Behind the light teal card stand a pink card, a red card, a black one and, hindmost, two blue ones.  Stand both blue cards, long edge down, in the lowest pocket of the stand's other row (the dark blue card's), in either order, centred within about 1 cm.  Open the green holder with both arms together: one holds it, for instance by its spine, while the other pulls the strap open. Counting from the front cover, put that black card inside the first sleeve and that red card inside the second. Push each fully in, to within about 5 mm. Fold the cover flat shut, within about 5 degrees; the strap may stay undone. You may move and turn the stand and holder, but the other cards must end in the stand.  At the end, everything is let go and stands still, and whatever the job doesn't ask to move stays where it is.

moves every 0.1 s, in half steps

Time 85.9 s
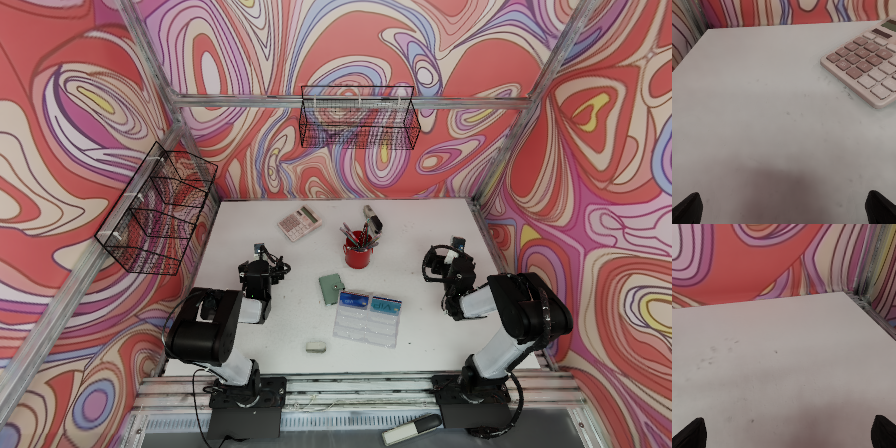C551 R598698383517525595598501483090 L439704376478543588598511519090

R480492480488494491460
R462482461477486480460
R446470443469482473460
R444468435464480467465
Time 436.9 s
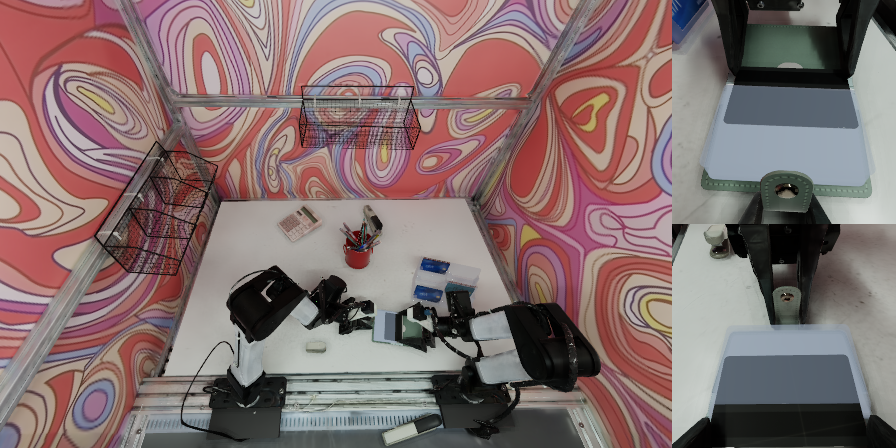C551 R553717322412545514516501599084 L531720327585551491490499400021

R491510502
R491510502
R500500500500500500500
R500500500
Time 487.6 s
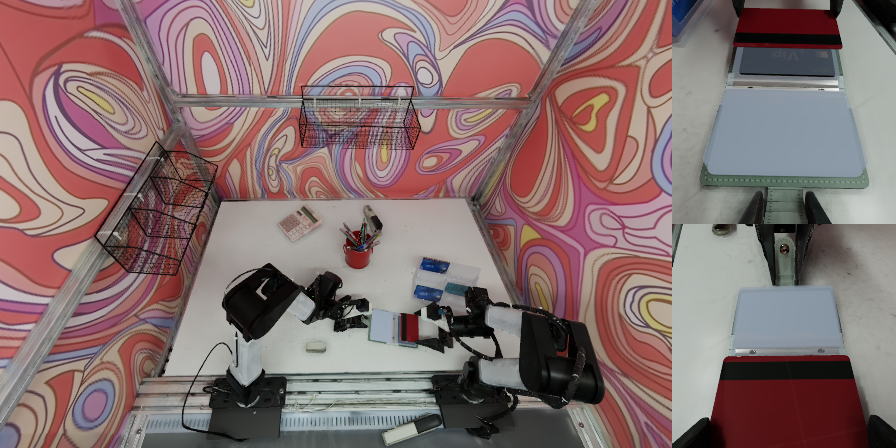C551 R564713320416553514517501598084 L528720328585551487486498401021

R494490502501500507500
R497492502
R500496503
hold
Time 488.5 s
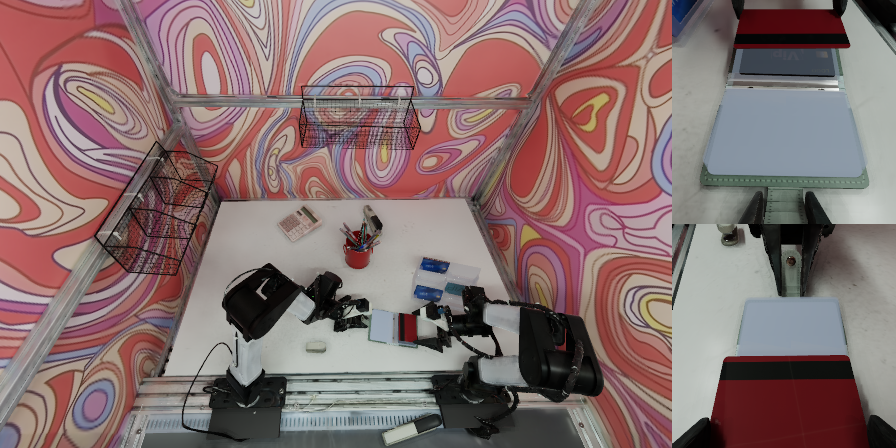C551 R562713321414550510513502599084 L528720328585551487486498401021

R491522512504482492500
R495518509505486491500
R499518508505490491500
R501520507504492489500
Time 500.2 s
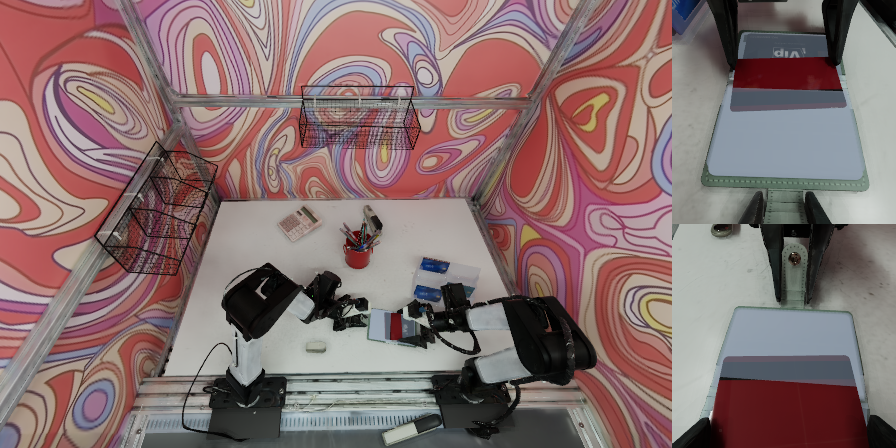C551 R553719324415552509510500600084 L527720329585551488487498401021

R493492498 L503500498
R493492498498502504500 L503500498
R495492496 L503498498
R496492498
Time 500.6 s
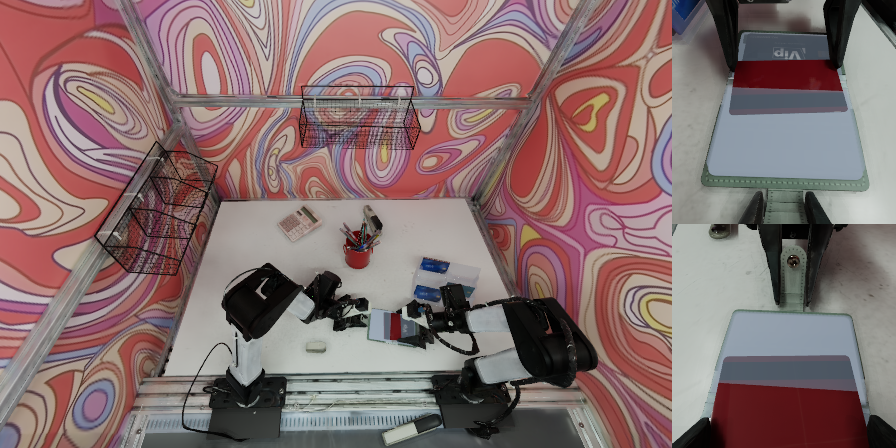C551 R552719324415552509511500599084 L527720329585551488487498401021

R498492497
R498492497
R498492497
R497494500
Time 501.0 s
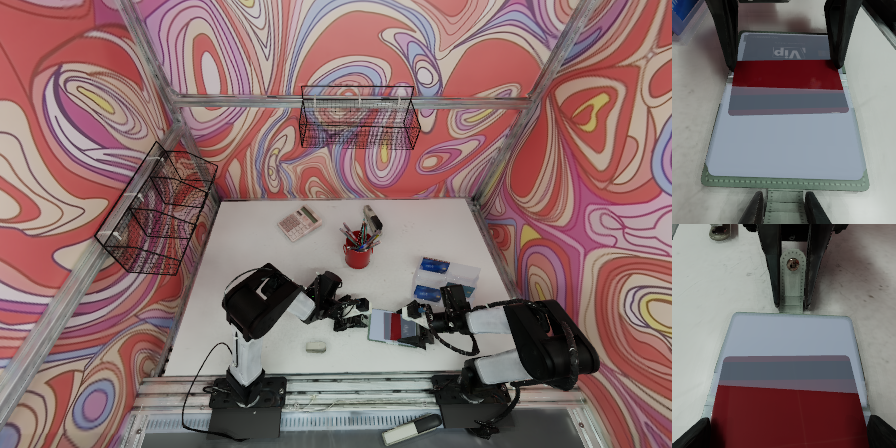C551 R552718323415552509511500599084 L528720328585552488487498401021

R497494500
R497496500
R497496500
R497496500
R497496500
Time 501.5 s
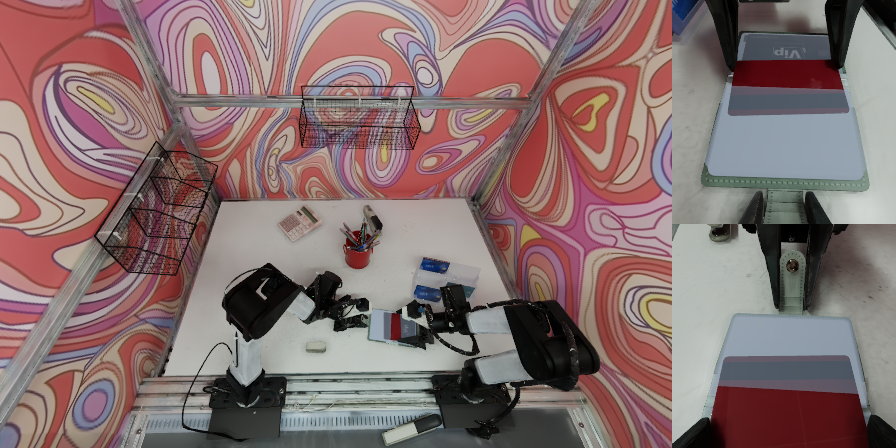C551 R552718323415552509511500599084 L528720328585552488487498401021

R499496498
hold
hold
hold
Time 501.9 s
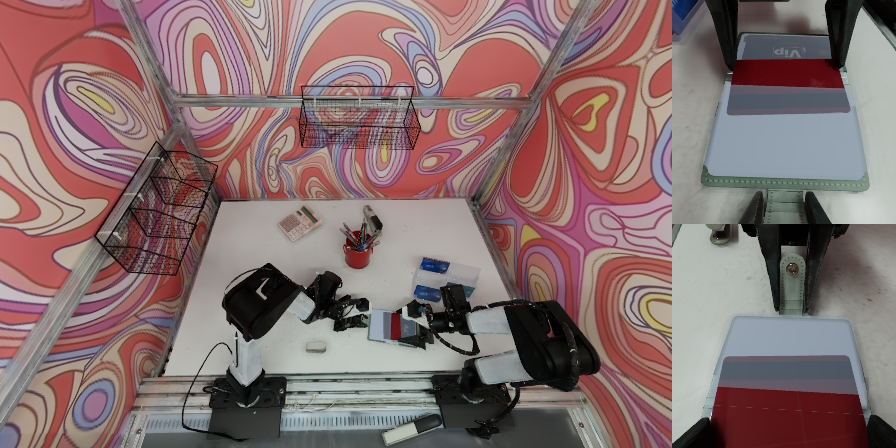C551 R552718323414551509511500599084 L528720328585552488487497401021

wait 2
R499500498500502500500
R496502498
R494504499500504500500
R493506501
R493506501500504500500
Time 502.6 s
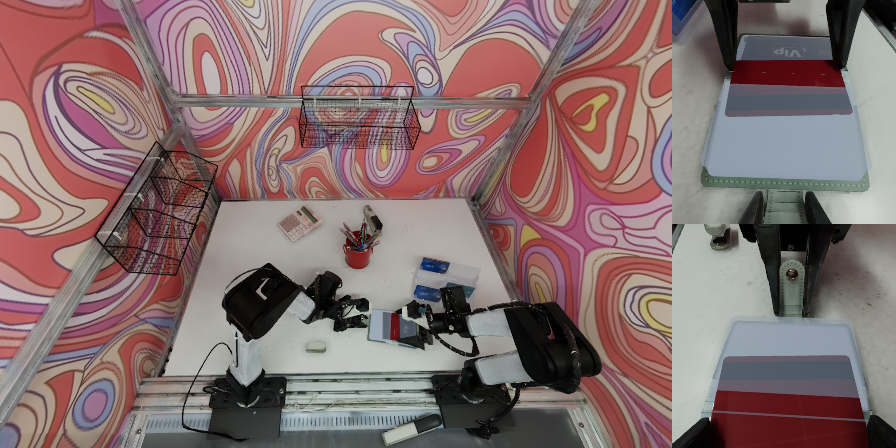C551 R551717323414549511512500599084 L528720328585552487486497401021

R494508502500506497500
R494510502500506497500
R494510502499506496500
R494510502499506496500
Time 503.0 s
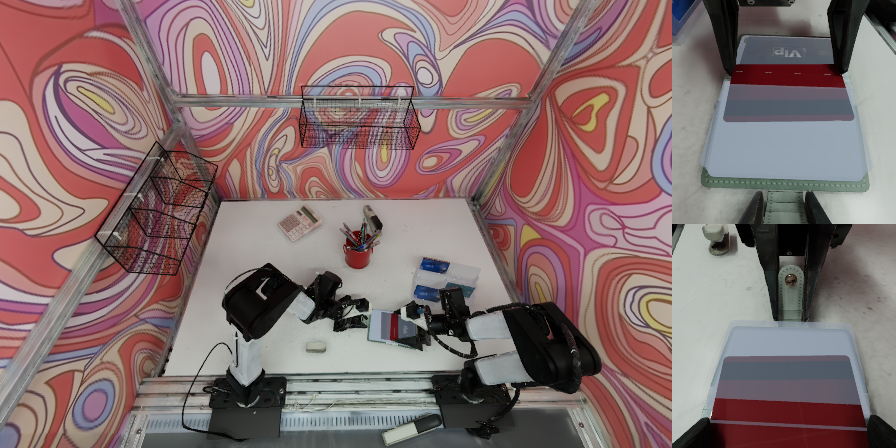C551 R550717323413548512514500599084 L527720328585551486486497401021

R495512504501506494500
R498512504501506494500 L501500504
R496512505501506494500 L501500504
R498512504501504494500 L501500504
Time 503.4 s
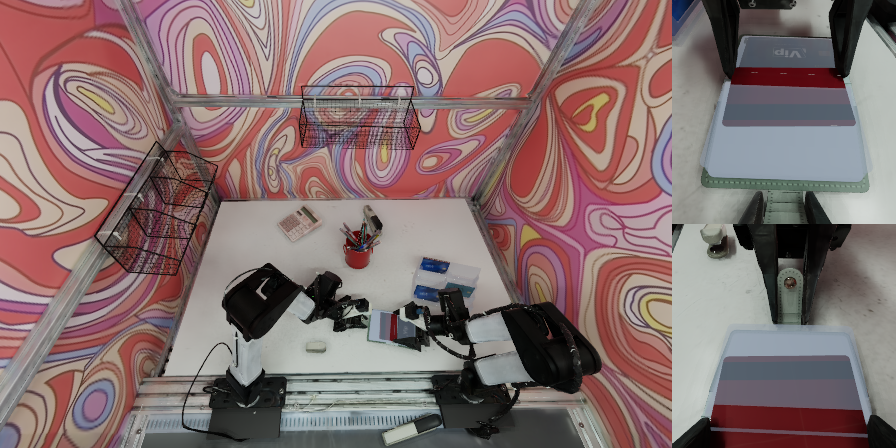C551 R549717323413548513515501599084 L527720328585551486486497401021

R499512506499504493500 L501500504
R501512504499502493500 L501500504
R501514504499502493500 L501500504
R501512504499502493500 L501500504
R501512504499502493500 L501500504
R501512504499502493500 L501500504
R501512504499502493500 L501500504
R504512505499502493500 L501500504
R504512505499502493500 L501500504
R505512504499502493500 L501500504
R505510504501502494500 L501500504
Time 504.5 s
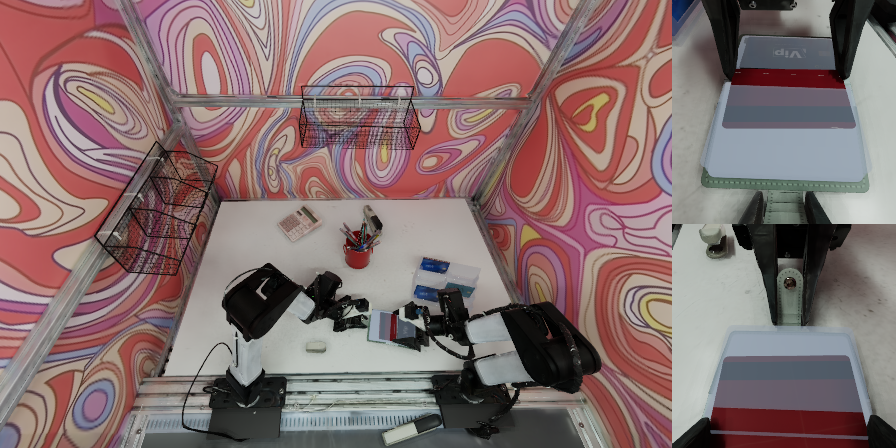C551 R549717323413548513515501599084 L527720328585551486486497401021

R505510504501502494514 L501500504
R505510504501502494506 L501500504
R505510504501502494505
R505508504
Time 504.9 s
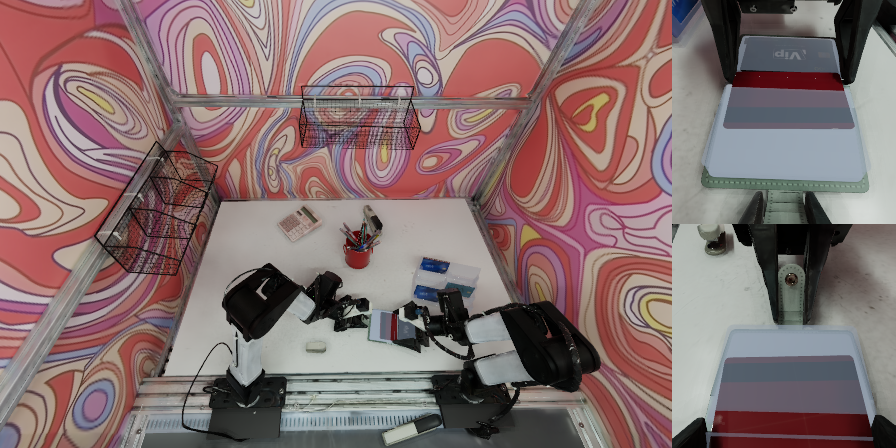C551 R549718323414549513516501599089 L528720328585551487487497401021

R505504504
R502502503 L496502501
L497504500
L496504498
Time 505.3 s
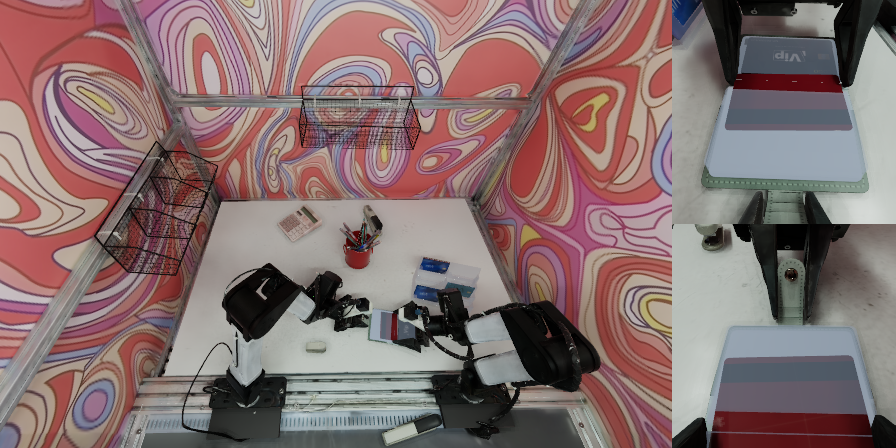C551 R549718323414550514516500599089 L528720328585551487487498401021

L498504497
L498504497
R507488499 L498504497
R512474499 L498504497
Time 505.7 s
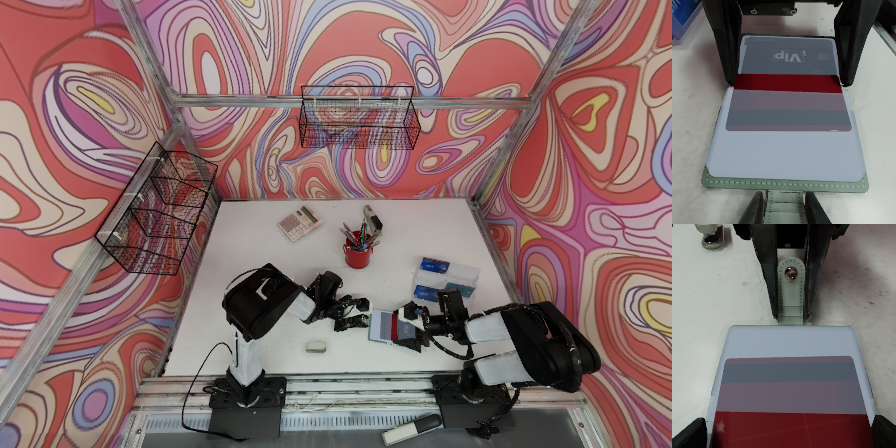C551 R549718323415550514516500599089 L528720328585551487487498401021

R514470499496510495500 L498504497
R512474496493518491500 L498502497
R509486495485530484500 L498502497497500500530
R510496497480542478500 L498502494497502500530
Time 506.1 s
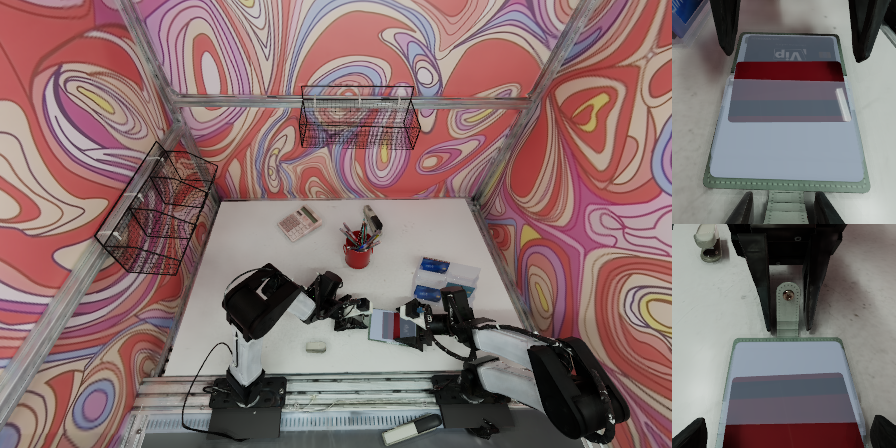C551 R549712322417553519520498598089 L528720329585551489487499401041

R514506499475552474500 L498502494497502500518
R519512505472560471500 L497502492
R523516510471564469500 L484498495496500501500
R525514516475568468500 L472494499495496504500
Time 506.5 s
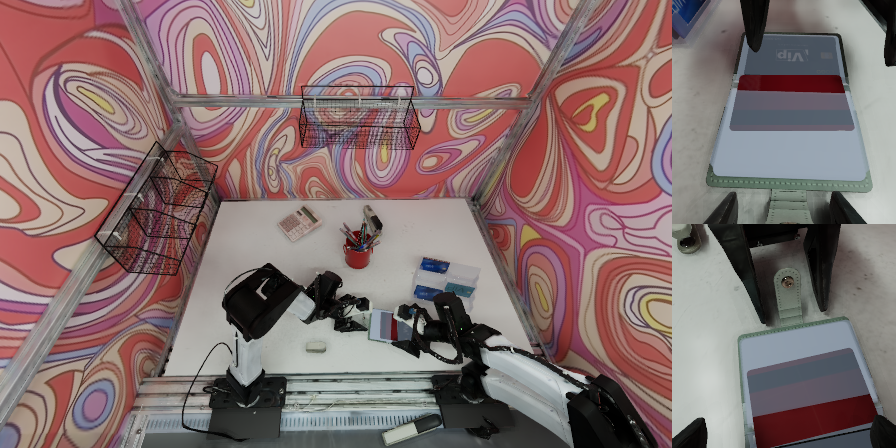C551 R549713318430567525537505593089 L527720329585552489488499401049

R525502529481570469500 L460490501496494505500
R522488538488570471500 L456484496498494504500
R522486541492572473500 L456484496498496504500
R519486538493570475500 L455488494498496507500
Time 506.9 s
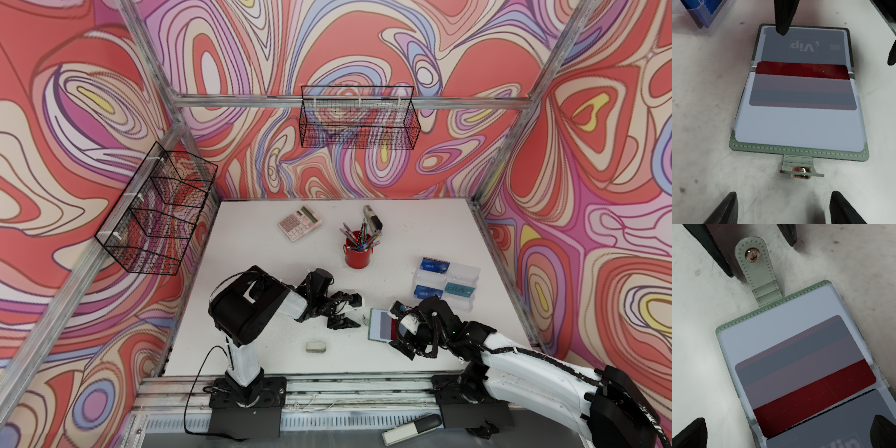C551 R550714318449580531558505581089 L521717332585553494494499400049

R518488536490570477500 L468494492496498505500
R517484538486570483500 L481498485495502504500
R511482537486568488500 L491504482495504504500
R507484532484566492500 L492504483495504504500
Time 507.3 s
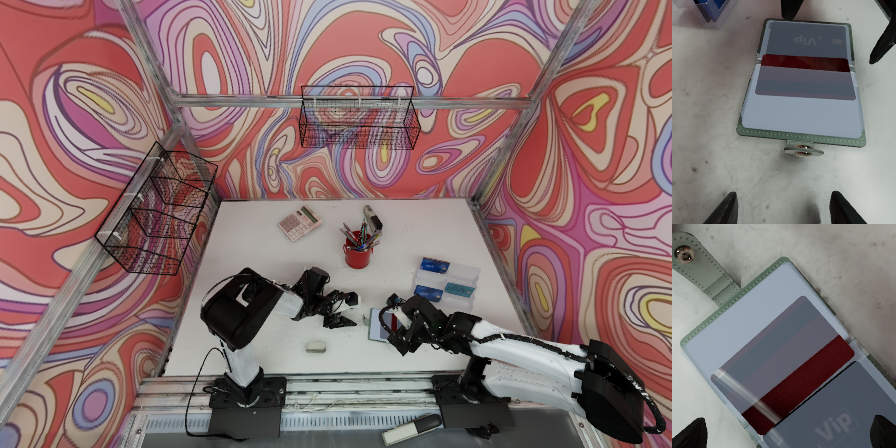C551 R551713320469589532578504563089 L519717332584554495495499400049

R502488526482562494500 L493502485
R501488524481560495500 L495500486
R499490521481560495500 L497498490
R499490521479558493500 L498498491
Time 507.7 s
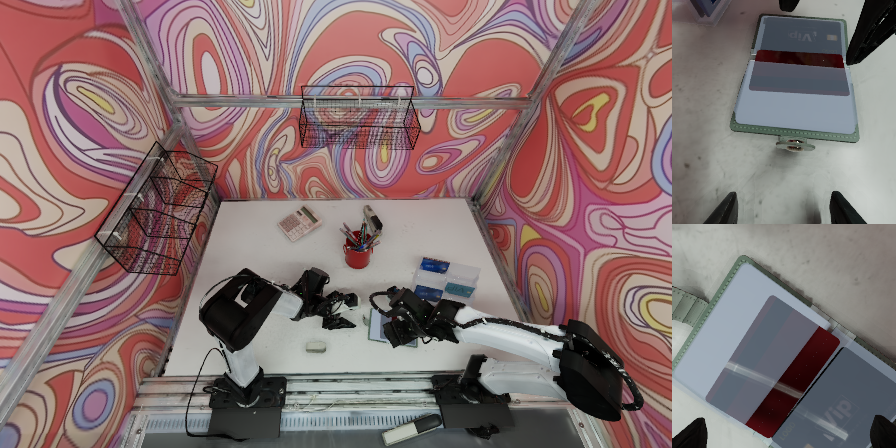C551 R550713321482595525591507541089 L518717331583555494494498400049

R499494518479558493500 L499500493
R499494518478556492500 L499500496
R499496516477556493500
R498496514475556494500
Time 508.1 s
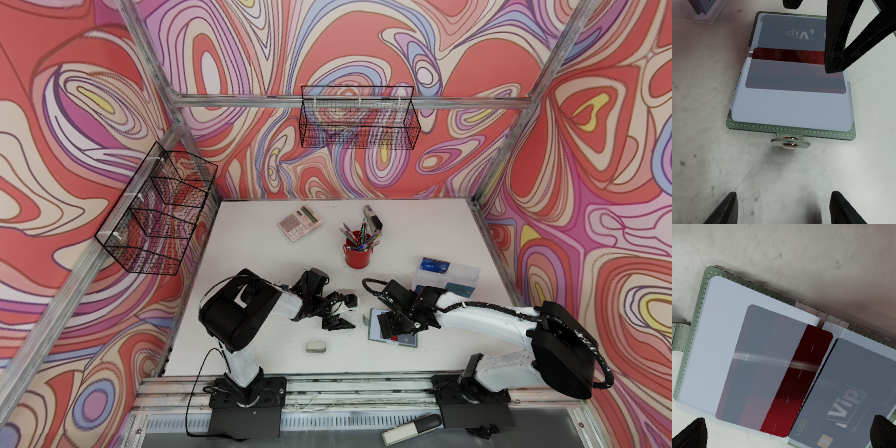C551 R549713322492599515598505518089 L518717330583555493494497400049

R500498513475556494500
R500500510474556492500
R496500511477550493500
R493502511481546492500
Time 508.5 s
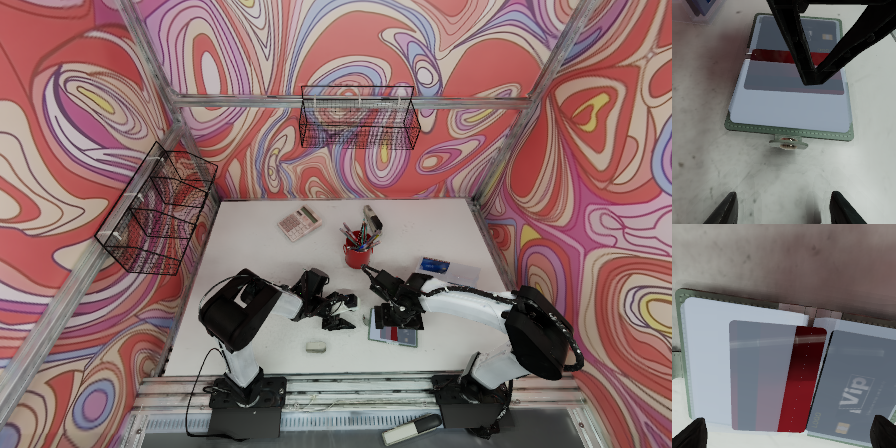C551 R547713323498600503600502497089 L518717330583555493493497400049

R487502510488534494500
R483502511495522496500
R484502512500514497500
R490502513503510498500
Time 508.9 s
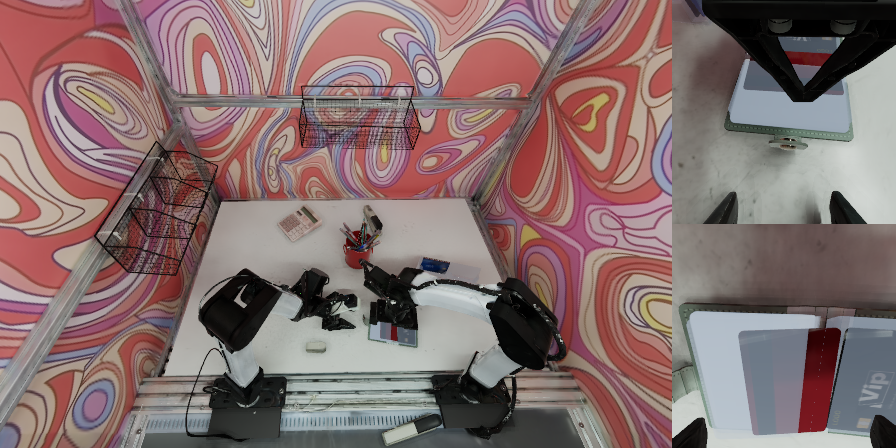C551 R544714323499600497599500485089 L518717330583555493493497400049

R490502513503508498500
R487502513503508498500
R483502514504506499500
R481502515504506499500
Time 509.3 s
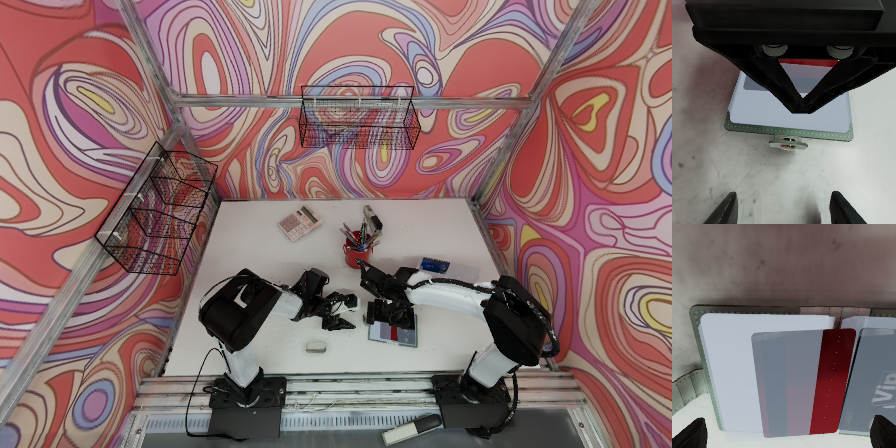C551 R542714324500600496599500484089 L518717330583555493493497400049

R484502515504506499500
R489502516506506498500
R493500513506506498500
R497500512506504498500
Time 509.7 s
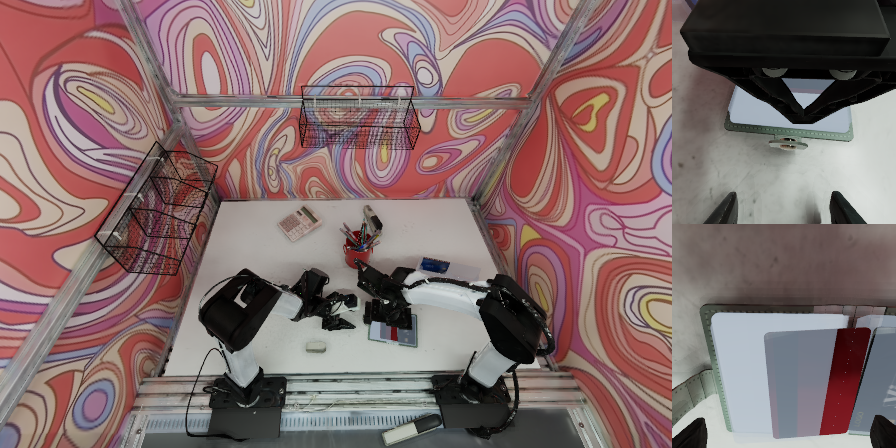C551 R541715324500600496599500484089 L518717330583555493493497400049

R498500514506504498500
R498500514506504498500
R499500516506504498500
R500500513506504498500
R501500512504504499500
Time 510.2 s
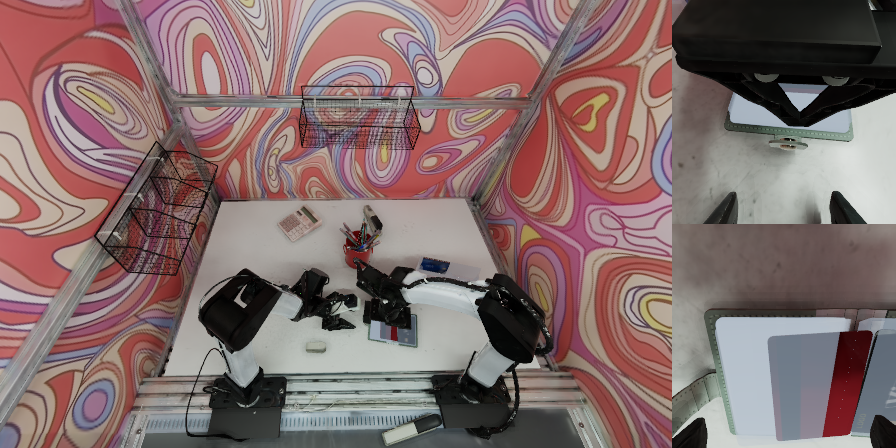C551 R540715324500600497599499483089 L518717330583555493493497400049

R502500509
R501500507
R501500504
hold
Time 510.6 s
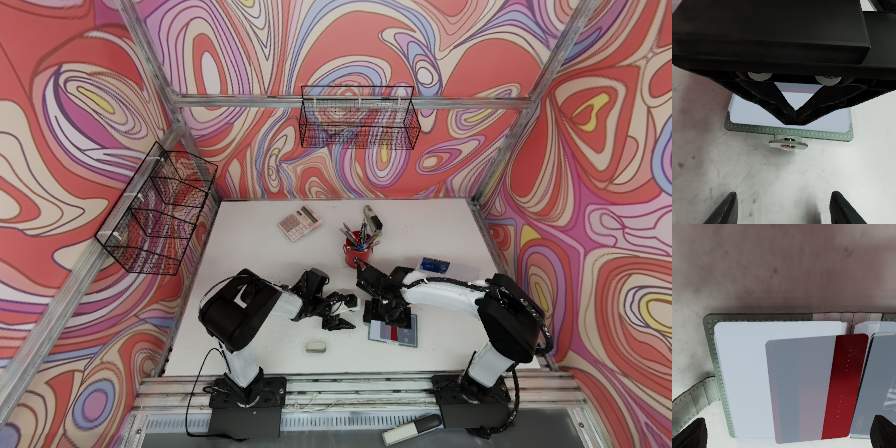C551 R541715325501600498598499482089 L518717330583555493493497400049

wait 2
R501502502502500506500
R503504500503500510500
R506506501503500513500
R510504497502500516500
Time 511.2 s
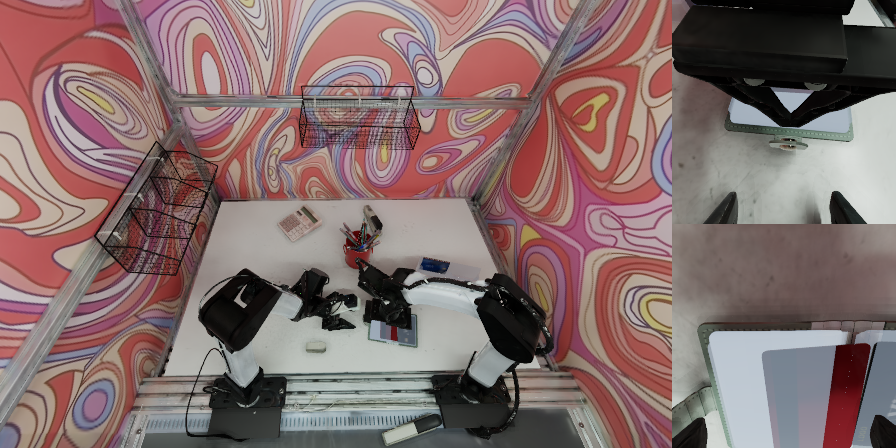C551 R541717325499600499598501481089 L518717330583555493493497400049

R506498498503500520500
R500496497504498522500
R498500497502498516500
R495504496501496507500
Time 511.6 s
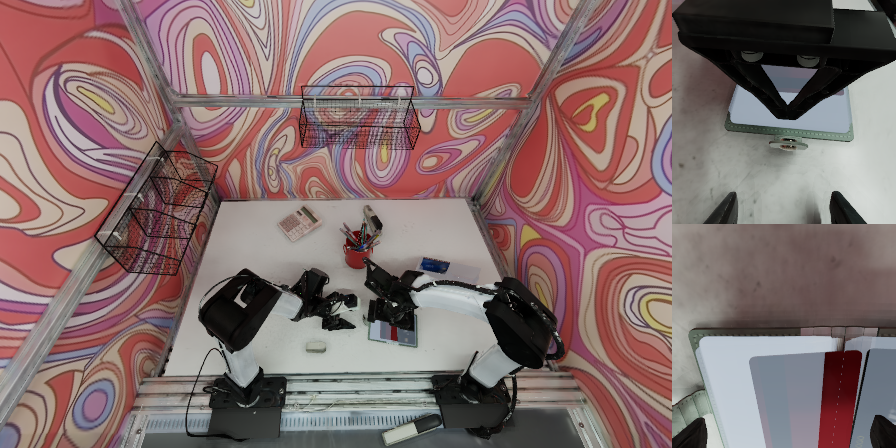C551 R542717326493600500598507479089 L518717330583555493493497400049

R495506496
R496510495497496500500
R498514494496496495500
R498516494497496492500
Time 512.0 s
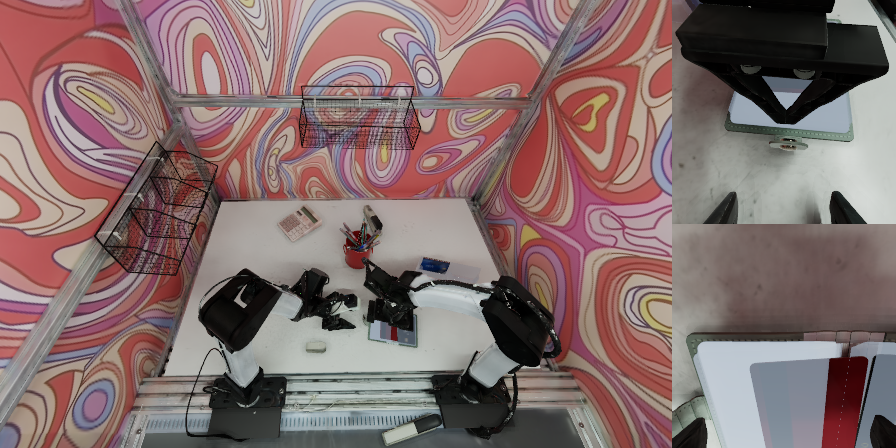C551 R542718326494600500598506479089 L518717330583555493493497400049

R498510497
R496502498
R498500497
R498500497
R499500496
R499500496
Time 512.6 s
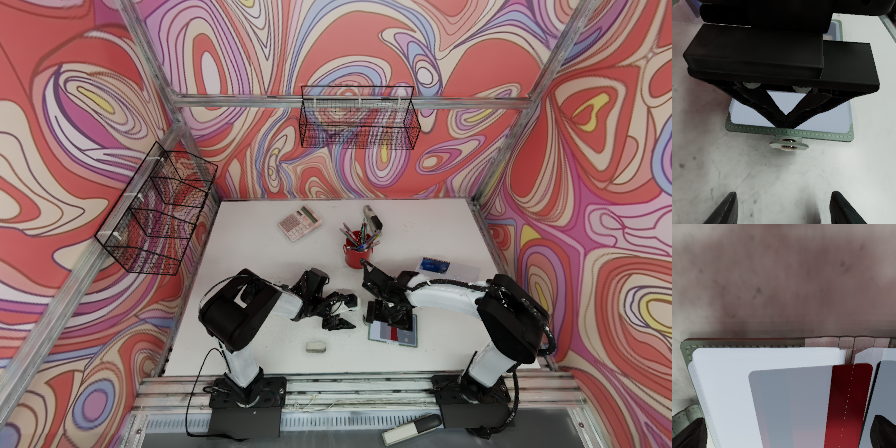C551 R542719326496600499598504480089 L518717330583555493493497400049

R498500497
hold
hold
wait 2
R499500498498500501494
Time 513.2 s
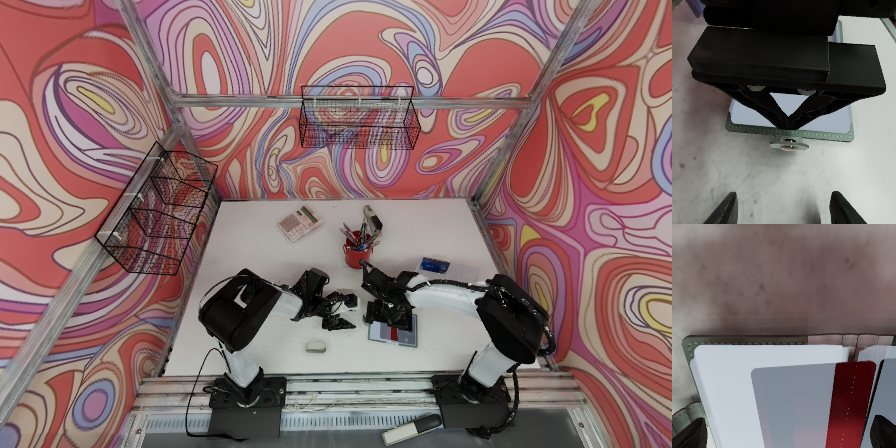C551 R542719326496600499598504480088 L518717330583555493493497400049

R499500498498500501494
R497500500498500501489
R494500499498500501493
R492500499498500501490
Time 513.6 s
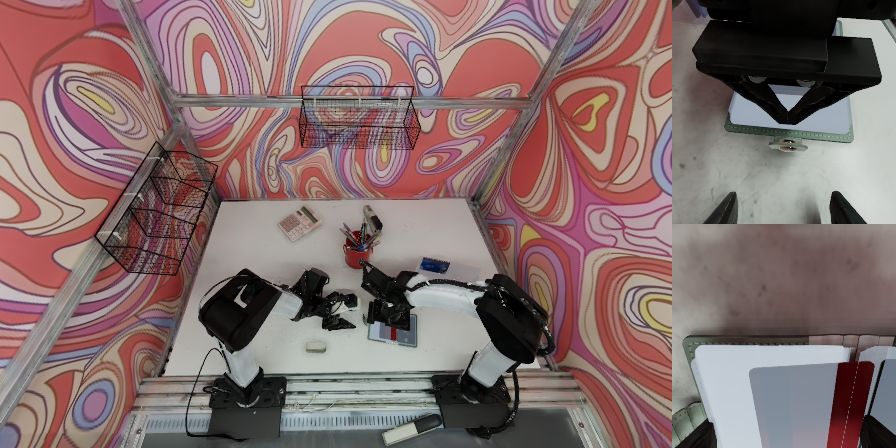C551 R541719326496600499598504480077 L518717330583555493493497400050

R490500500498500501492
R487500500498500501489
R490500500500500500492
R489500499500500500489
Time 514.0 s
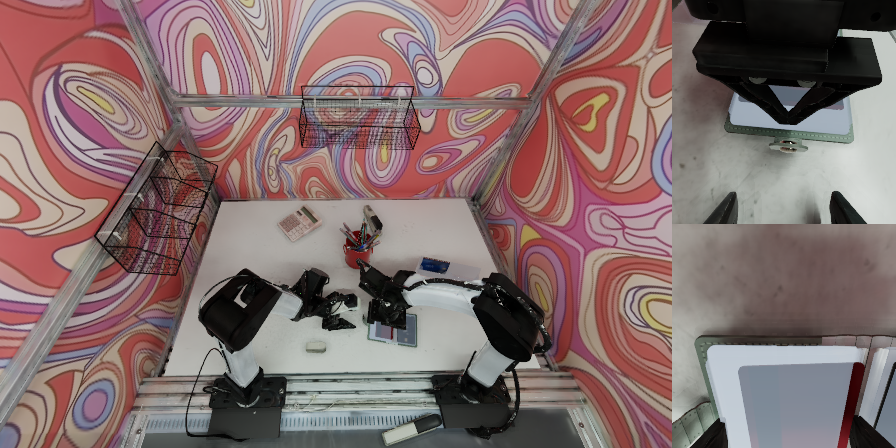C551 R540719326496600499598504481066 L518717330583555493493497400050

R490500500498502501492
R493500501498502501487
R494500499498502501489
R496500498498502501484
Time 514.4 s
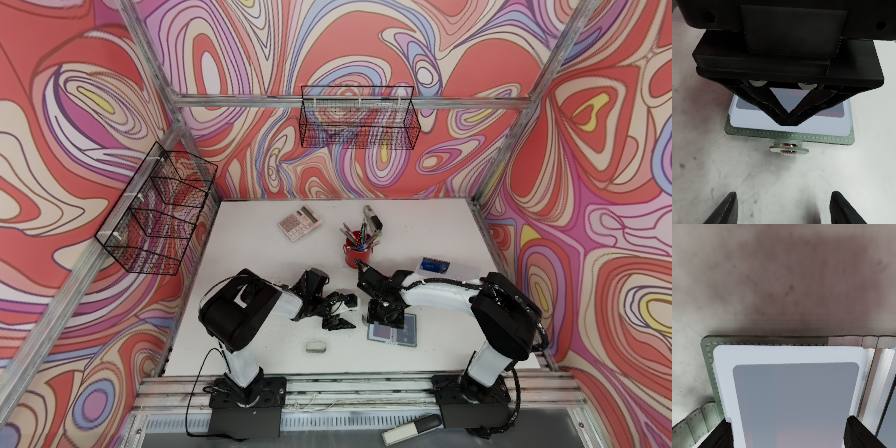C551 R539719326496600499598504482061 L518717330583555493493497400050

R497500500500502500486
R499500498500502500488
R499502498500504500490
R500502497500502500492
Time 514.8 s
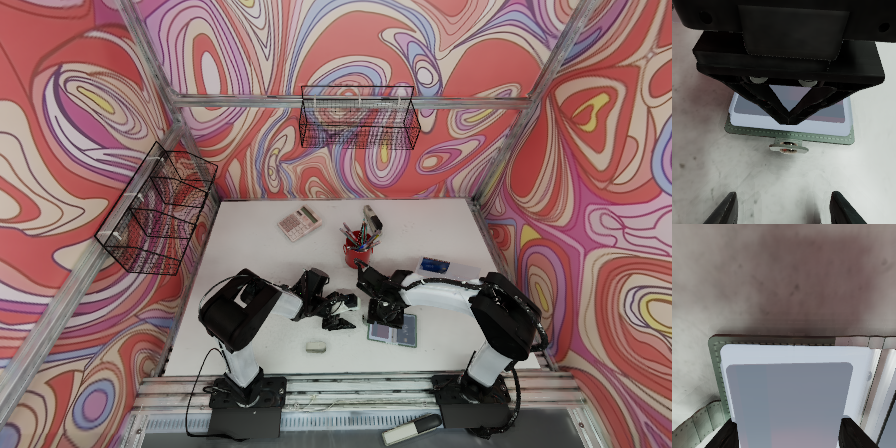C551 R539719326496600499598504482055 L518717330583555493493497400050

R502502499500502500492
R502502499500502500492
hold
hold
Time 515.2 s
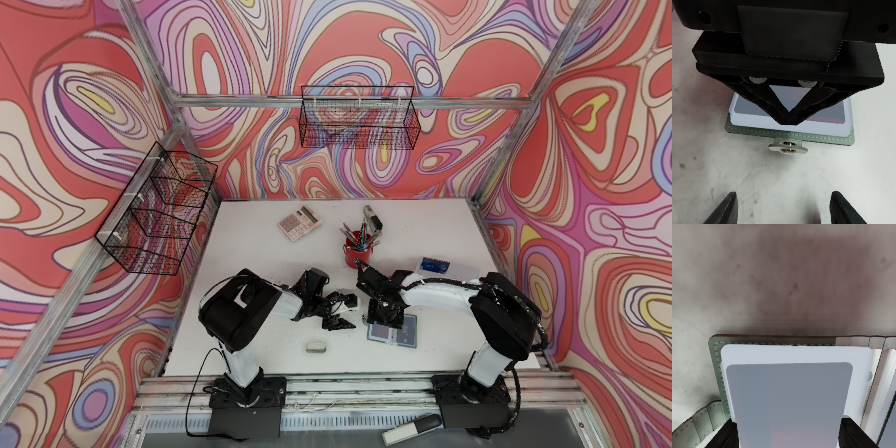C551 R538719326496600499598504481055 L518717330583555493493497400050

hold
hold
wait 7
R502500499500498500514
R502500499500498500514
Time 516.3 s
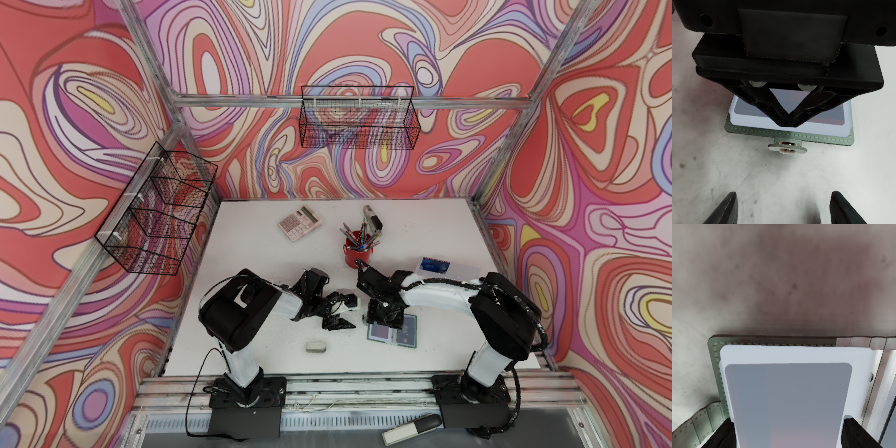C551 R539720326496600499598504480062 L518717330583555493493497400050

R502500499500498500510
R495496504
R495494504
R495494504
R495494504
R495494504
R495494504
R495494504
R495494504
R495494504
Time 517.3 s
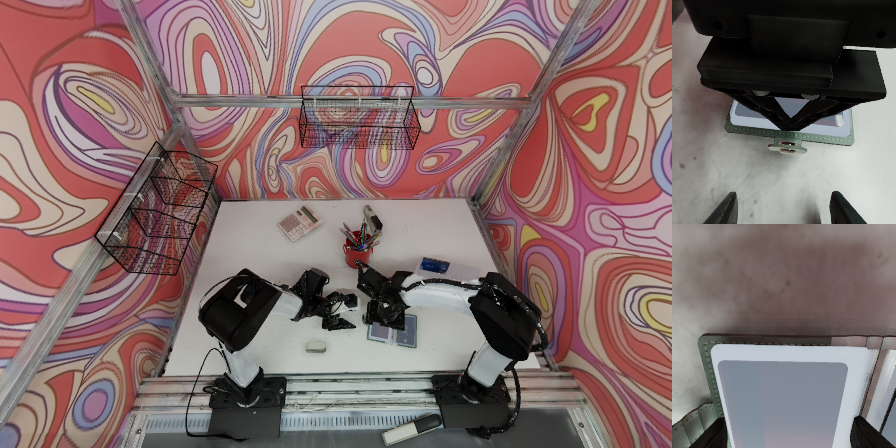C551 R539720326496600499598503481067 L518717330583555493493497400050

R497482502
R498472501
R503462498500500503492
R512458493501500504492
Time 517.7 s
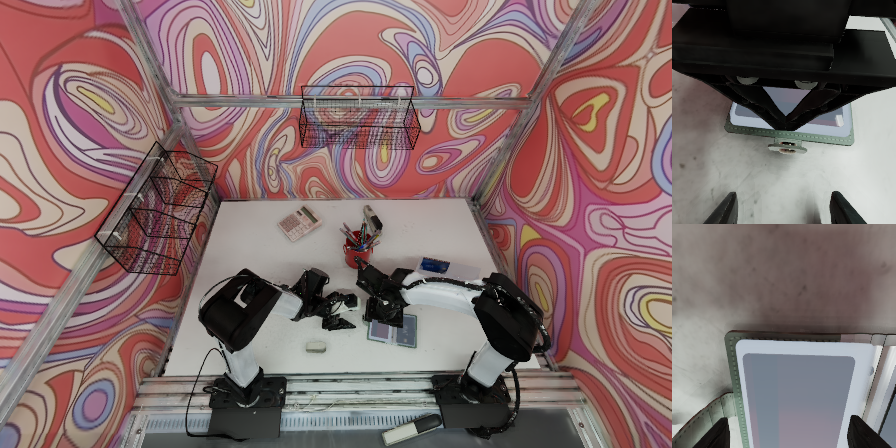C551 R538716327494600500598506481062 L518717330583555493493497400050

R531468481508500517484 L507496499503502513495
R549480472516500528484 L514494499502506526495
R562494462520500535484 L520492500507510538500
R558498470523500543484 L518494494507512545500
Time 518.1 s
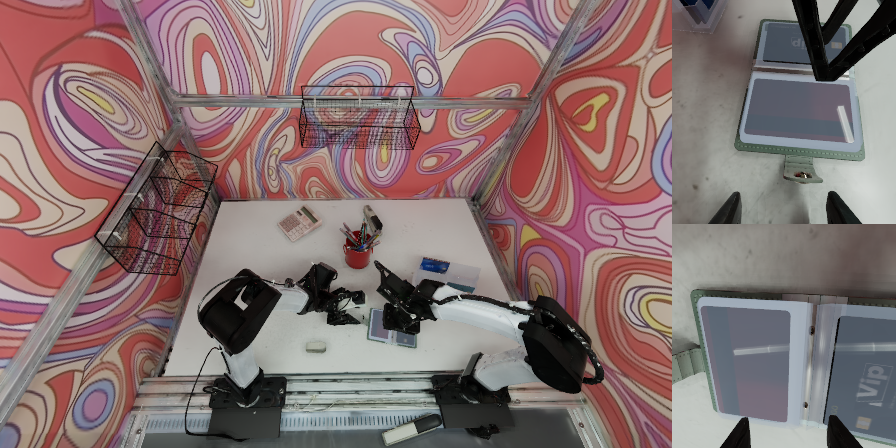C551 R547712320482598508597519483039 L523714332578561492490500401045

R544496481526498546484 L505504486505512552500
R539496485527498548490 L496510482501510557500
R536494485530496548500 L492512483503510559500
R535496483528494546500 L491516482501510560500
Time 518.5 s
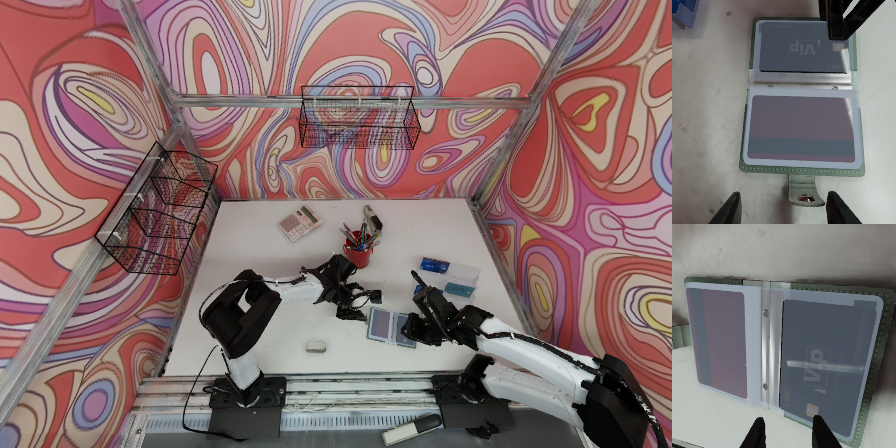C551 R556712317461589522589542485026 L528710333564576491483502401045

R519498488519492534500 L481528482498506550500
R514504489513488530500 L471534482495504536500
R513512487508486529500 L465534481495500526500
R522522483505488529500 L473526485496500518500
